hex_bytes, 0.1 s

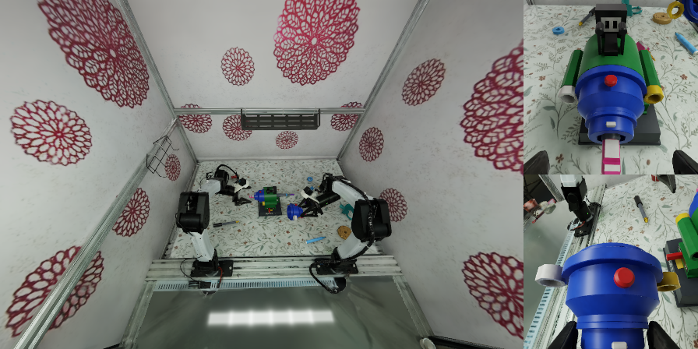R 198 704 357, -87 41 -26, -11 36 93, 51. L -76 750 485, 90 42 5, 5 0 -100, 92. Camera 878, 0 76 65, 100 0 0

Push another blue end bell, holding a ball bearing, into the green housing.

7909267667637A671CE32800800800800800800002
